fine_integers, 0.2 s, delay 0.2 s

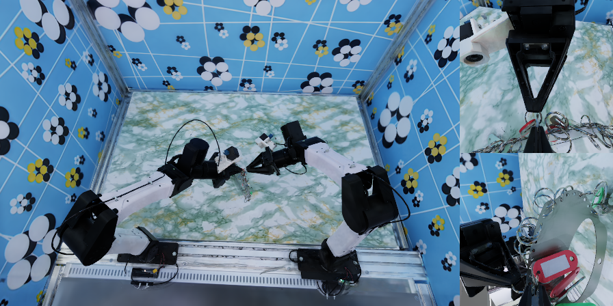R 267 -35 147, -19 90 -38, -1 -39 -92, 6. L 252 8 161, 25 -85 -46, -96 -29 2, 1. Camera -115 12 918, 50 3 -87, 5 -100 -1
26661,-3537,14749,-19671,-1171,1995,570,25239,796,16105,18128,-13355,10828,116

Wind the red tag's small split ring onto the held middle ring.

26358,-3636,15278,-21201,-837,577,32,25292,805,16154,18093,-13377,10855,0
